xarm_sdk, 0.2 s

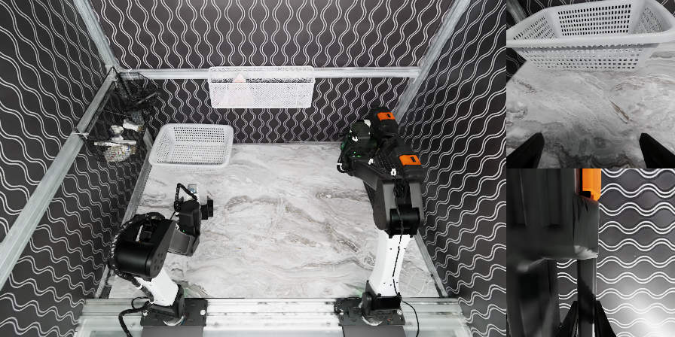R 514 -447 274, 28 -96 1, -1 1 100, 16. L 379 286 78, 92 14 -38, 11 -99 -11, 93. Camera -127 54 904, 62 0 -78, 0 -100 -1
right.set_servo_cartesian([514.3, -447.2, 273.9, 89.6, -0.2, 16.1])
right.set_gripper_position(147)
left.set_servo_cartesian([379.1, 285.7, 77.8, -163.8, -66.9, -8.9])
left.set_gripper_position(850)

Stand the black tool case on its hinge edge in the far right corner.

right.set_servo_cartesian([516.9, -448.2, 258.8, 90.5, 2.7, 15.8])
right.set_gripper_position(0)
